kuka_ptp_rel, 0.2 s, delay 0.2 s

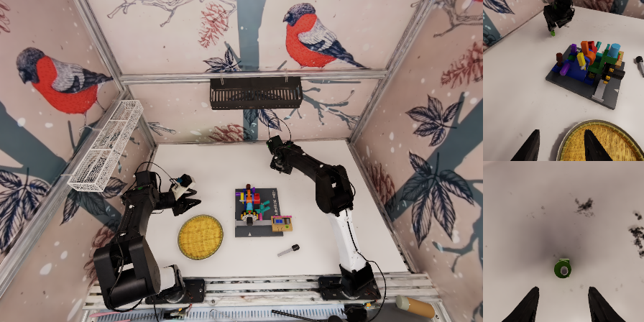R joints 24 137 115 -46 22 46, 522 -143 52, 44 -21 -87, -43 -90 0, 45. L joints 16 77 52 -49 58 71, 284 240 184, 38 -77 -52, -89 -45 0, 42. Camera -119 63 883, 64 0 -77, -2 -100 -1

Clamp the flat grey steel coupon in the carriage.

R: PTP_REL {A1 -0.32, A2 1.04, A3 0.37, A4 0.64, A5 -0.15, A6 -0.26}
R: GRIP(45.0)
L: PTP_REL {A1 0.00, A2 0.00, A3 0.00, A4 0.00, A5 0.00, A6 -0.11}
L: GRIP(42.3)
